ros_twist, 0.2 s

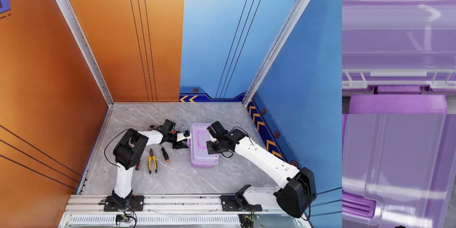R 244 -173 144, 30 6 -95, 13 -99 -3, 0. L 324 -41 61, -3 -84 -54, -100 5 -2, 46. Camera -126 57 880, 65 0 -76, 0 -100 0

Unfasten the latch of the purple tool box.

right_twist: {linear: {x: 0.003, y: -0.001, z: 0.000}, angular: {x: 0.01, y: -0.01, z: -0.02}}
right_gripper: {position: 0.000}
left_twist: {linear: {x: -0.003, y: 0.001, z: -0.016}, angular: {x: -0.48, y: 0.04, z: -0.01}}
left_gripper: {position: 0.039}
